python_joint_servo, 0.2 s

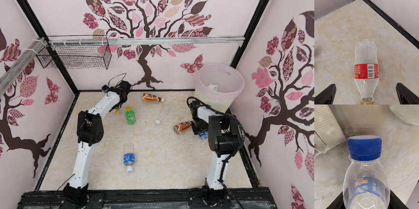R joints 3 114 74 -51 21 -2, 354 -348 34, 1 -36 -93, 9 -93 36, 53. L joints -19 143 130 -60 -41 -63, 551 237 103, 42 56 -71, 79 -62 -2, 89. Camera -115 -58 887, 63 -1 -77, -2 -100 -1
right.servo_j([0.048, 1.989, 1.294, -0.888, 0.365, -0.040])
right.gripper.move(0.053)
left.servo_j([-0.325, 2.500, 2.270, -1.042, -0.715, -1.099])
left.gripper.move(0.089)

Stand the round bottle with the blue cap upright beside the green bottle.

right.servo_j([0.050, 1.937, 1.308, -0.952, 0.366, -0.039])
right.gripper.move(0.042)
